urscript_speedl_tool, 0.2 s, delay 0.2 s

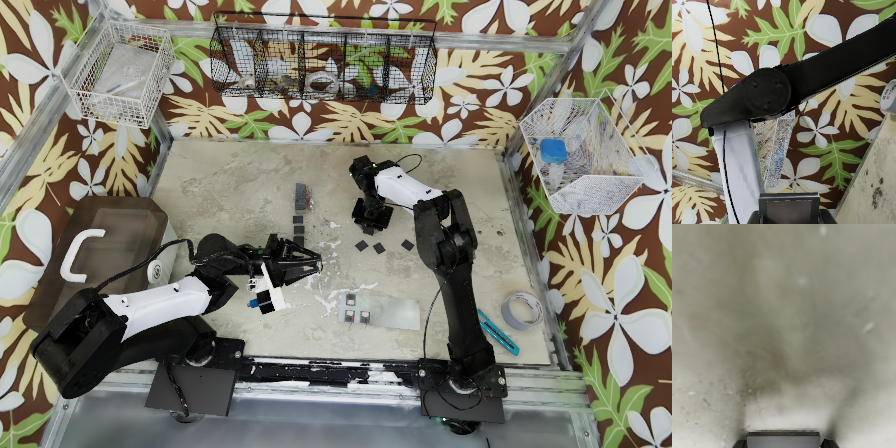R 112 913 548, 0 100 0, 94 0 -34, 31. L -29 652 312, 98 -16 -9, 13 95 -28, 22. Camera 926, 1 85 52, 100 -2 0

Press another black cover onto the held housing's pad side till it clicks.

speedl(in_tool([0.000, 0.000, 0.000, 0.01, 0.01, 0.00]), a=5) # right
rq_move(183) # right
speedl(in_tool([0.000, 0.000, 0.000, 0.00, 0.00, 0.00]), a=5) # left
rq_move(231) # left
